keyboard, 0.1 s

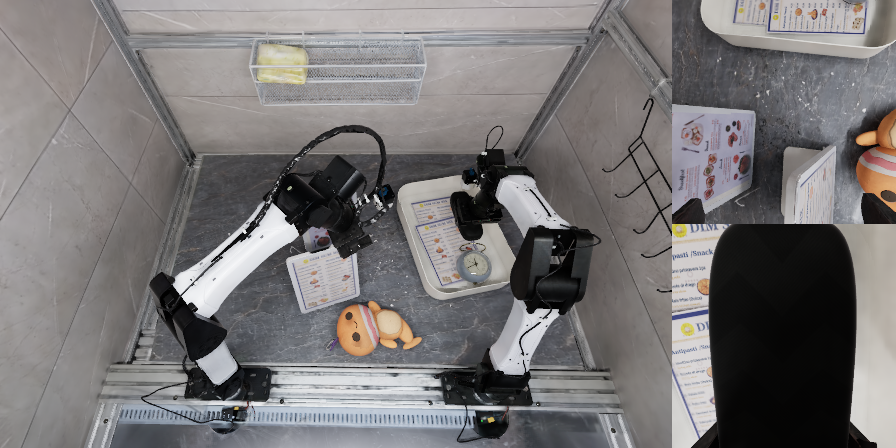R 354 829 516, 0 98 19, 100 -2 9, 61. L 28 652 393, 39 86 31, 37 16 -91, 91. Camera 932, -2 85 52, 100 2 0

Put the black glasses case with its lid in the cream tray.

R> d3 f9 w1 q1 x41
